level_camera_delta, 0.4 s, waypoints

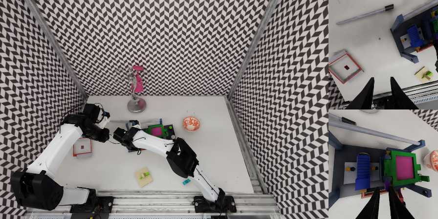R -118 793 423, 22 80 56, 93 -34 13, 20. L -325 712 392, 6 97 25, 97 0 -26, 33. Camera 880, -1 77 63, 100 1 0

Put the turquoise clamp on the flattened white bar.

R502475470494500498499 L500500500500500500501
